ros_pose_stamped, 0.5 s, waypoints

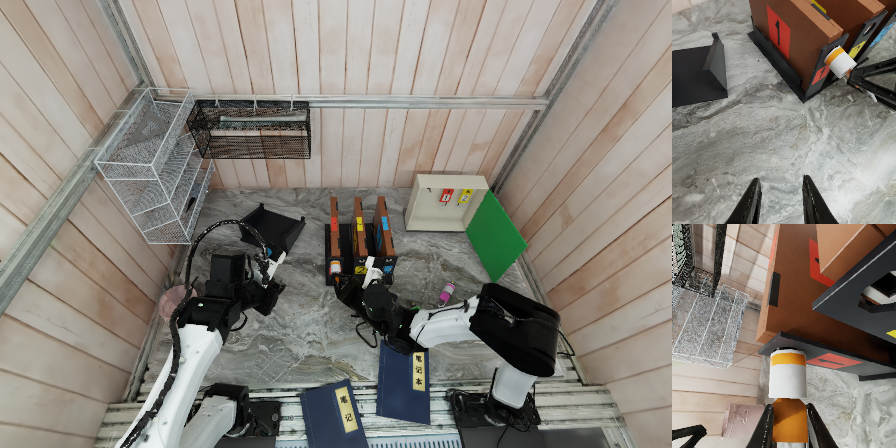R 302 61 130, 78 57 -26, 6 -47 -88, 23. L 261 214 183, 57 -42 -70, -57 -82 2, 29. Camera -106 90 878, 62 -3 -78, -4 -100 1
right_pose: {position: {x: 0.3018, y: 0.0612, z: 0.1295}, orientation: {x: -0.768, y: 0.200, z: -0.384, w: 0.472}}
right_gripper: {position: 0.0231}
left_pose: {position: {x: 0.2606, y: 0.2136, z: 0.1828}, orientation: {x: 0.882, y: -0.272, z: 0.365, w: 0.126}}
left_gripper: {position: 0.0287}

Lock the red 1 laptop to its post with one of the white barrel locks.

right_pose: {position: {x: 0.3018, y: 0.0619, z: 0.1311}, orientation: {x: -0.689, y: 0.257, z: -0.349, w: 0.581}}
right_gripper: {position: 0.0000}
left_pose: {position: {x: 0.2607, y: 0.2136, z: 0.1828}, orientation: {x: 0.881, y: -0.272, z: 0.365, w: 0.125}}
left_gripper: {position: 0.0277}
